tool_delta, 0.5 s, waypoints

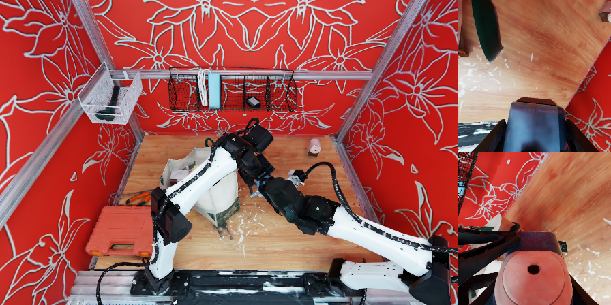R 140 643 396, -22 57 79, 64 70 -32, 57. L 121 633 427, 43 89 16, 79 -46 41, 61. Camera 880, 0 76 65, 100 0 0

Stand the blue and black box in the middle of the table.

R500500501500500500460 L501500500500500499519
